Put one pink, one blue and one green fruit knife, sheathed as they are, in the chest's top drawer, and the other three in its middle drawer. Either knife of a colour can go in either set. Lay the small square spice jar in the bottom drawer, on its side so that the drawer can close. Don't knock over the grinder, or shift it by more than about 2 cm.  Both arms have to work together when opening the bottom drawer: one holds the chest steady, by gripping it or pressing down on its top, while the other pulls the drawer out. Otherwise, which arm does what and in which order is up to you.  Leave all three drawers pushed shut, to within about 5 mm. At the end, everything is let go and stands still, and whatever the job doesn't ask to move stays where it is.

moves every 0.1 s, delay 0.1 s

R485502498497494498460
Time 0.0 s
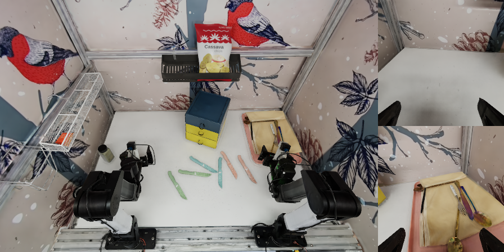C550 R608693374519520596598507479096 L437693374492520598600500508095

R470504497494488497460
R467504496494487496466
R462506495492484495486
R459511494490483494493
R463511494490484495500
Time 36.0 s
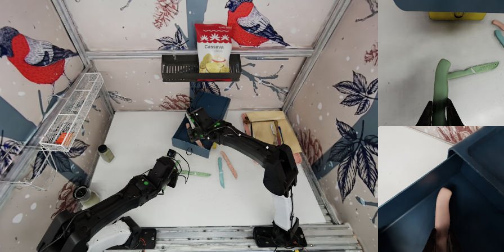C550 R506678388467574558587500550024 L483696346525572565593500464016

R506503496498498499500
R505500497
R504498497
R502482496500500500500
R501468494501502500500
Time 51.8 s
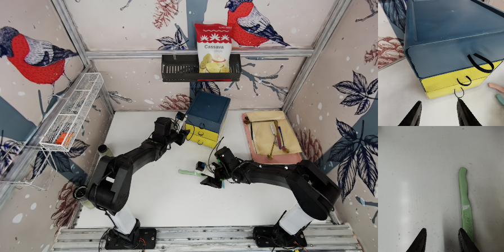C550 R517708342433574510513499599042 L496678395554542573580502440045

R490500516 L489479501509491493505
R493501512 L490481500508493494500
R494501510 L491482499508494495500
R493501510 L492485497507495496500
R494500508 L492486497506495497500
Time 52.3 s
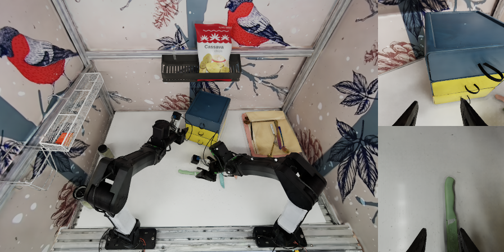C550 R513708349433573511514499599042 L493676396548535580585501448052

R495500506 L493486497506496497500
R496500504 L494486496506497497500
R496501505 L494488496505497497500
R495501505 L493488496505496497500
R496501504 L494488496505497497500
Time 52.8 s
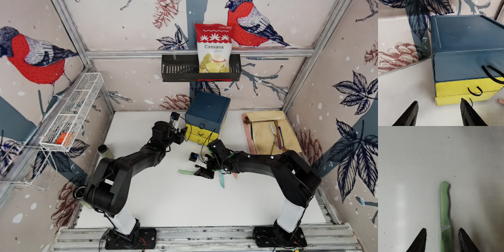C550 R510708352433574511514499599042 L492675396546532583587501451052

R498500502 L495488495505498498500
L496488495505499498500
L496489495504499499500
L497489495504499499500
L497489495504499499500
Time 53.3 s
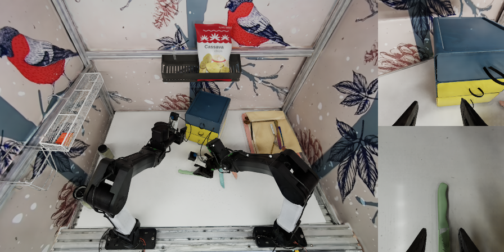C550 R510708353433574511514499599042 L491675396545531584588500453052

L497490497503499499500
L499494498
R499500499
L500502500
L500502500
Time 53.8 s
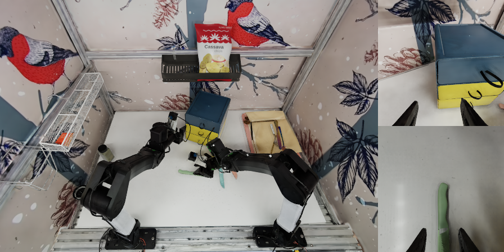C550 R510708353433573510513498599042 L490671395544527585589501454052

hold
hold
R490510502
R480520504
R481524504
R485522502
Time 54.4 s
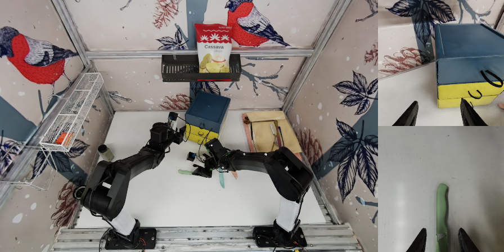C550 R507713353433574508512500599042 L490671395544527585589501454052

R491514503503503501500
R493510505503503501500
R495511503503503501500
R497512500
R498511499
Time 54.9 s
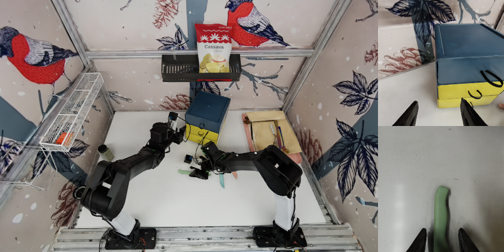C550 R504718354432573508511499599042 L490671395544527585589501454052

R500510498
R501510497
R502509496499502498500
R502509496499502498500
R502508495499502498500
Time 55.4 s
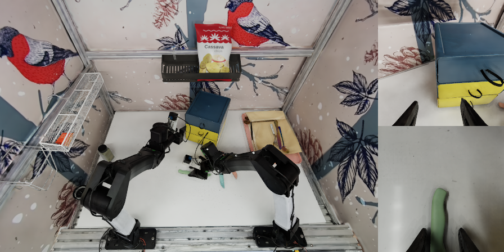C550 R503719355431572509512498599042 L490672395544528585589501454052

R502507496499502498500
R502506496500502498491
R502504498500502498491
R502504498500501498494
R504504499
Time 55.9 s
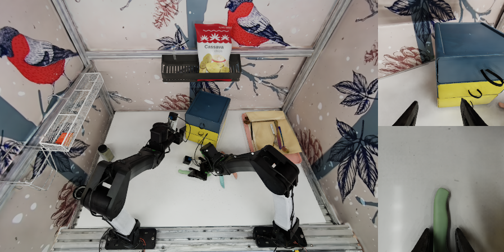C550 R503720354432572510513498599034 L490672395544528585589501454052

R504504499
R504504498
R503504498499500498466
R504504498499500498466
R504504499499501498485
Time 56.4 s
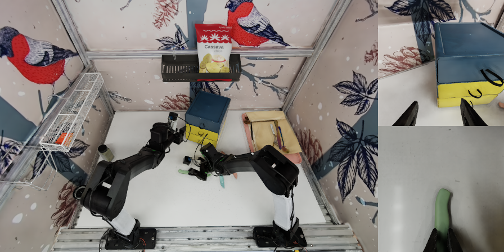C550 R503720354431572510513498599016 L490672395544528585589501454052

R504504499499501498485
R504504499499501498485
R503489499
R501474500
R501470500499502499490
R501461502500507505490
R499452504502513513490
R504444506504518518490
